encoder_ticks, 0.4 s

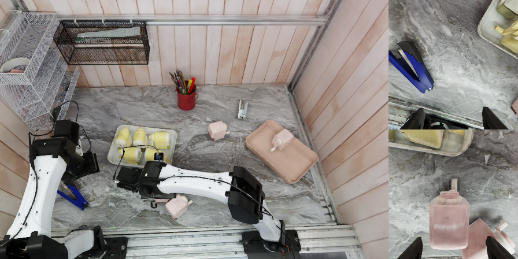R joints 73 120 105 -72 18 74, 171 81 104, 30 -2 -95, -3 -100 1, 72. L joints 5 68 65 -76 -2 -15, 217 330 168, 17 6 -98, 34 -94 0, 66. Camera -125 -12 932, 55 -3 -83, -4 -100 1
2880,3418,3246,1233,2250,2895,72,2101,2821,2787,1182,2023,1881,66

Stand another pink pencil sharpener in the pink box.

2843,3468,3213,1311,2163,2864,73,2101,2821,2787,1182,2023,1881,67
